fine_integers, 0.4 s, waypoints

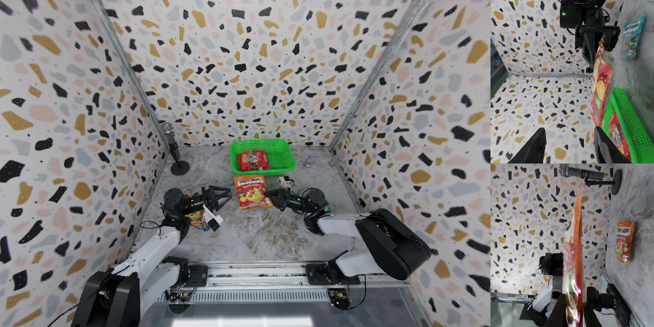R 261 -38 206, 27 96 4, 1 4 -100, 11. L 236 117 255, 29 -96 5, 0 -5 -100, 48. Camera -57 64 791, 64 -2 -77, -1 -100 2
26111,-3766,20563,-15214,2098,-2225,1109,23625,11675,25533,-3179,20166,-21155,4784

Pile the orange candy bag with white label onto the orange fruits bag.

25567,-3537,21268,-15016,1941,-1967,0,25752,17214,26718,-5231,20192,-19270,4886
